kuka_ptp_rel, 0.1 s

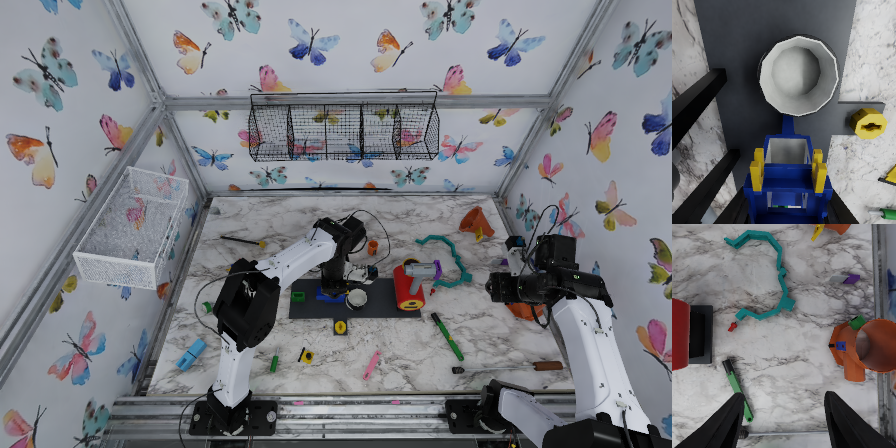R joints -14 61 60 -61 -6 -12, 246 -347 191, 47 0 -88, -1 -100 -1, 65. L joints -38 116 97 -70 2 51, 301 64 90, -1 -1 -100, -100 -1 1, 47. Camera -114 60 881, 63 0 -77, -1 -100 0

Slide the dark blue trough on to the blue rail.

R: GRIP(64.3)
L: PTP_REL {A1 -0.28, A2 0.40, A3 0.60, A4 -0.21, A5 0.02, A6 -0.30}
L: GRIP(42.5)
